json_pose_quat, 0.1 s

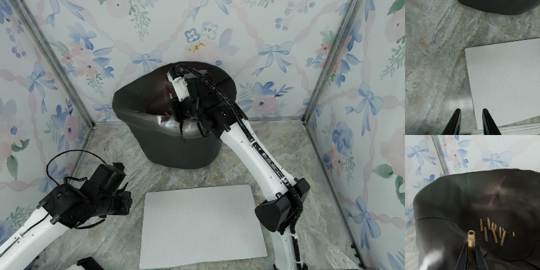R 442 40 407, 69 60 -40, 63 -77 -6, 6. L 201 204 203, 45 -10 -89, -8 -99 7, 25. Camera -115 -73 876, 66 3 -75, 0 -100 -4
{"right": {"position": [0.442, 0.040, 0.407], "rotation": [0.211, -0.792, -0.266, -0.508], "gripper": 0.006}, "left": {"position": [0.201, 0.204, 0.203], "rotation": [0.042, 0.971, -0.029, 0.234], "gripper": 0.025}}

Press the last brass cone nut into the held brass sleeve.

{"right": {"position": [0.478, 0.062, 0.406], "rotation": [0.195, -0.766, -0.262, -0.553], "gripper": 0.000}, "left": {"position": [0.205, 0.217, 0.204], "rotation": [-0.002, 0.970, -0.003, 0.241]}}
